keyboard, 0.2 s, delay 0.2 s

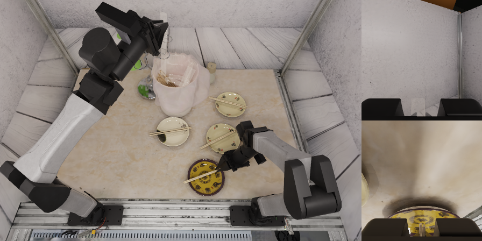R 148 812 246, -39 91 -16, 35 -1 -94, 6. L -48 345 495, 56 -27 79, 82 4 -57, 12. Camera 866, 0 86 51, 100 0 0

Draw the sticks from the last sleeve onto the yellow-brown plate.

R> x3 L> d16 f34 w24 k2 j1 x4
